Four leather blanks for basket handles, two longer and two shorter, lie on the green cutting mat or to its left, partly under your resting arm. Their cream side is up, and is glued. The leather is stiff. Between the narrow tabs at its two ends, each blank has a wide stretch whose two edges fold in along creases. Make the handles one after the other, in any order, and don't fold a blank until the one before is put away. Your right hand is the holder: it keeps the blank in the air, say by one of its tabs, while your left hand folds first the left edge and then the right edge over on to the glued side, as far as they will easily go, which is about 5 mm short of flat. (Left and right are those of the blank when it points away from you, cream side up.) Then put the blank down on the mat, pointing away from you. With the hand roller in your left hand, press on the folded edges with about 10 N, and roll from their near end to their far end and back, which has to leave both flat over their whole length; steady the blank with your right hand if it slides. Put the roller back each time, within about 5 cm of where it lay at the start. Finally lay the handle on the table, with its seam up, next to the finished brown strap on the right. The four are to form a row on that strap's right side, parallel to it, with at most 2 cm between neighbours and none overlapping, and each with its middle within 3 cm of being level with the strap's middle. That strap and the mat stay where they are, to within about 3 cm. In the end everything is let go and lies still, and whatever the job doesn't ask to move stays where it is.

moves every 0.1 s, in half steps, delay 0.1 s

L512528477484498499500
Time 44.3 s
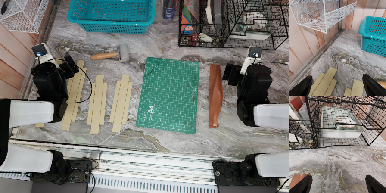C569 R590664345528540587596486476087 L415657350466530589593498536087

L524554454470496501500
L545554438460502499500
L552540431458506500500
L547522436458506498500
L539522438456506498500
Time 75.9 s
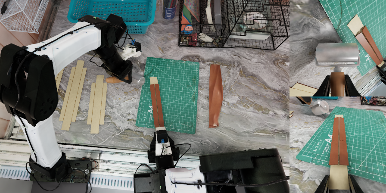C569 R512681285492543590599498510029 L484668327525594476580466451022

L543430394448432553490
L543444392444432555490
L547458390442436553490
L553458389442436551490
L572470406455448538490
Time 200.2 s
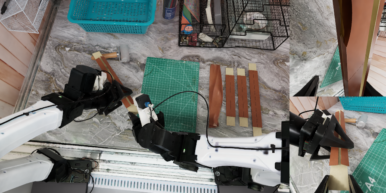C569 R490658299442545568582525552029 L482668314568566532558425532064

R514486519494514527490 L493494507512494481500
R514486519500514520490 L488498503505492490500
R514482523503514514490 L503476510501496494500
R516482523505514512490 L519456514
R516484523507514509490 L505450494498504500500
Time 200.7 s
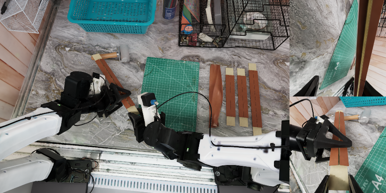C569 R490658298439544566579535550029 L481668314572561533552421532064

R514486521507514507490 L490448473498512502500
R543508510507524493490 L470422480518520498500
R572528502506534481490 L460398497536526497500
R589542482509540469490 L458414530550536502500
R585546459507538461490 L468432553559544507500
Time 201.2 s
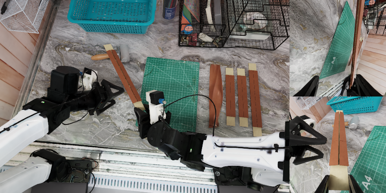C569 R499658302452541578587532537029 L474656314573559535555420522064

R569544442507530459490 L483464562563556511500
R569542444507530459490 L493484561565562513500
R564532452509530463490 L501488560569566514500
R557528457507528465490 L505486564573566512500
R543536460507526467490 L504484568575566512500
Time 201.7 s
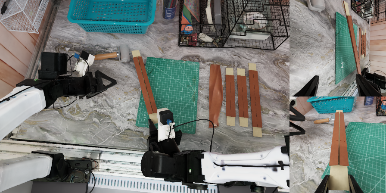C569 R508662291473543586596516521029 L469660325576560527564425484064

R535544465505524469490 L502486568575566512500
R521562468504518474490 L500488568575566512500
R516576473504512476490 L500490566573566512500
R519578482504506476490 L500492566573566512500
R523574488502502478490 L499494564571566510500
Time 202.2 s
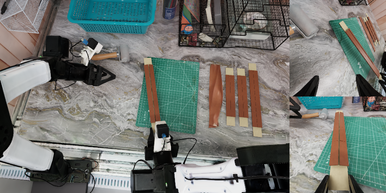C569 R509673286488543590599507510029 L467664337578560519557445439064

R519554490502500482490 L499496564571566510500
R515546491501498484490 L497498564569566510500
R515538491500498482490 L498498566567564510500
R517534491500496482490 L498498570565564511500
R517526491500496482490 L497502579557554507500
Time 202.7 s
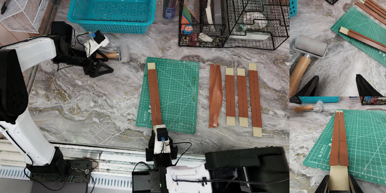C569 R510680286491542590600505508029 L465668351578562511531477408064

R515522491500496482490 L495506585547544506500
R517520491500496480490 L492508577534528503500
R517520491500496480490 L494506569526518500500
R517520491500496480490 L496496543516510499500
R517520491500496480490 L500490526512506499500
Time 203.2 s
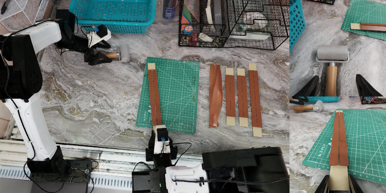C569 R510680286490542590600506508029 L463673365577563509515496401064

R515516493500496482490 L503484512510504497500
R512512495499496486490 L505482512508504497500
R508508495497498490490 L505484512508502497500
R506508497496498494490 L505482514508502497500
R504506498496500494490 L505484512508502497500
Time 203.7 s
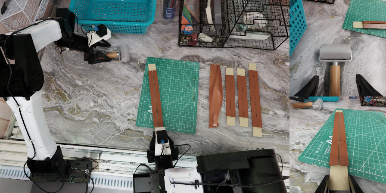C569 R511681285492541591600500509029 L463673365577563509514497401064

R502506498 L505486512506502497500
R502506498 L505490508
R500506498 L504494504
R500506498 L504498498
R500506498 L504500496
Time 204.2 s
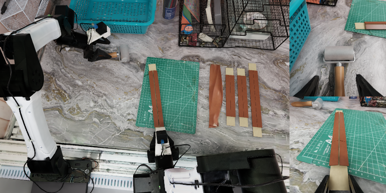C569 R512681285492541591600498510029 L463671367577563510513500401064

R500506498 L504500498
R500506498 L504500496
R500506498 L504502496
R500506498 L502502498
R500504500
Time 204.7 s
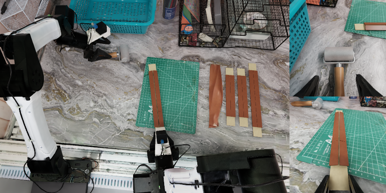C569 R512681285492541591600498510029 L463671367578562510513500401064

R498504498
R500504500
R500504500
R500504500
R500504498
R498504498
R500504498
R500504500
L510510505504498500500
R500504500 L519522512508498499500
R500504498 L525538506504500500500
R498504498 L530548499
R498504498 L524548496
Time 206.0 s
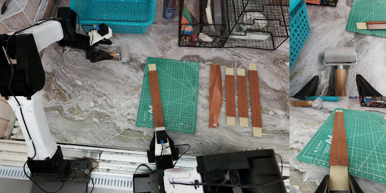C569 R512681285492541591600498509029 L466675368578561511513502401064

L514544495498498500500
L506532499
L502524500498498502500
L502516500
L502512500
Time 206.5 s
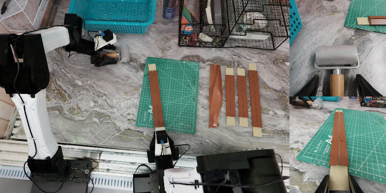C569 R512681285492541591600498509029 L467681367578561510512500401064

R500504500 L502506500
R500504500 L502504502
L502504502500498502460
R498504498 L502504502500498502460
R500504498 L502504500500498502460
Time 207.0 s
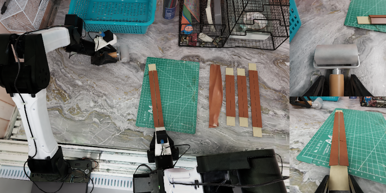C569 R512681285492541591600498509029 L467681367578561510513499401025

R500504498 L500504500500500502475
L500504498500500502478
R500504500 L498504496500500502478
L498504498500500502478
L495490490488496505490
R498504498 L491478485477492508490
R498504498 L491444507473480518490
R500504498 L488412527472468526490
